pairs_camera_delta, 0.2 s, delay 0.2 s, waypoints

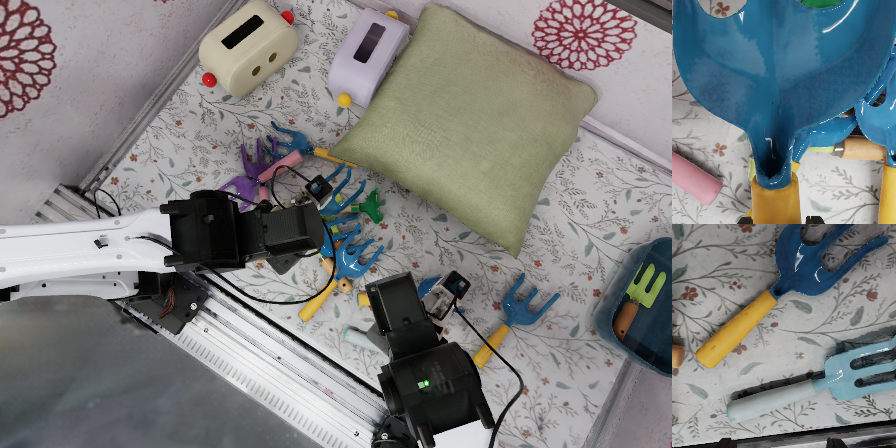R 110 168 578, 12 7 99, 76 63 -14, 41. L -72 17 628, 26 -3 96, 68 72 -17, 22. Camera 756, 0 -20 -98

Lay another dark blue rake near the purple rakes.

R: position x=-125 y=-27 z=+5 rotation rx=+2.8 ry=+3.5 rz=+1.4 grip=-6 | L: position x=-87 y=-93 z=+27 rotation rx=-2.4 ry=-3.1 rz=-0.3 grip=-22
